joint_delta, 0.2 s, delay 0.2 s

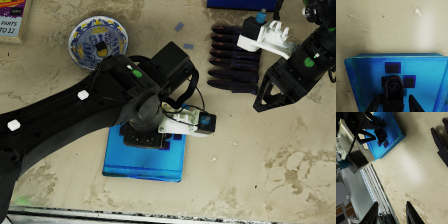R joints 15 105 84 -82 -38 -36, 258 -130 138, -35 55 -76, 60 -49 -63, 39. L joints -45 103 69 -52 2 52, 230 65 46, 1 -8 -100, -99 12 -2, 40. Camera 3 2 860, 31 4 -95, 1 -100 -4

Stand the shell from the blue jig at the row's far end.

R500500500500500500499 L501515501507501498501
